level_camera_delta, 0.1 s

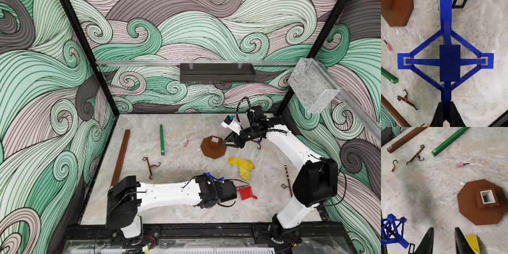R 174 677 491, -70 70 15, 44 25 86, 27. L 54 752 289, -3 86 51, 35 49 -80, 10. Camera 876, 0 76 65, 100 -1 0

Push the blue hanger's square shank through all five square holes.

R533531497503490469500 L455521463498503536490
